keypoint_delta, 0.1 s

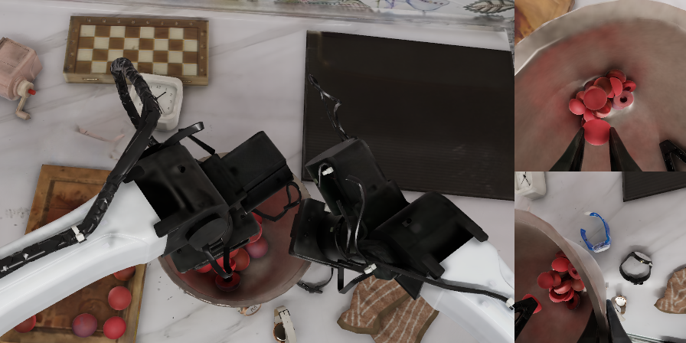R 123 704 240, -27 92 29, 94 32 -15, 8. L 6 700 236, 12 97 19, 87 -19 46, 27. Camera 863, 8 90 42, 100 -8 0

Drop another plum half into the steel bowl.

R500500500508502499493497501 L500499499504500502496502498
